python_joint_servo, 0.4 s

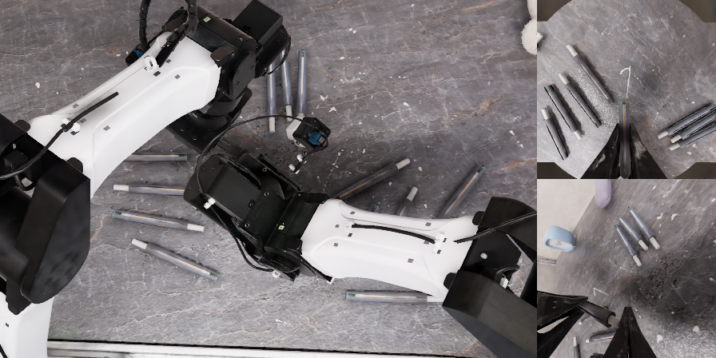R joints 60 111 61 -5 35 89, 305 29 61, 73 12 -67, -40 -72 -56, 0. L joints -37 122 98 -67 -15 -92, 351 98 79, 14 22 -97, 82 -57 -1, 13. Camera 6 13 838, 33 -1 -94, -2 -100 0
right.servo_j([1.049, 1.936, 1.071, -0.095, 0.614, 1.549])
right.gripper.move(0.000)
left.servo_j([-0.639, 2.129, 1.705, -1.174, -0.270, -1.605])
left.gripper.move(0.013)

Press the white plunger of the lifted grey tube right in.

right.servo_j([1.049, 1.934, 1.074, -0.077, 0.605, 1.548])
left.servo_j([-0.642, 2.120, 1.691, -1.162, -0.260, -1.603])
left.gripper.move(0.000)
